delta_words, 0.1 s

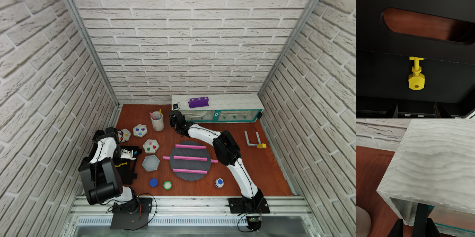R -21 778 640, -20 50 84, 97 0 23, 23. L -357 812 336, -21 98 -2, 13 1 -99, 41. Camera 879, 0 78 63, 100 0 0

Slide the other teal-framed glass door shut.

R left 16 down 1 near 6 tipaway 0 close 1 L right 0 tipaway 0 open 1
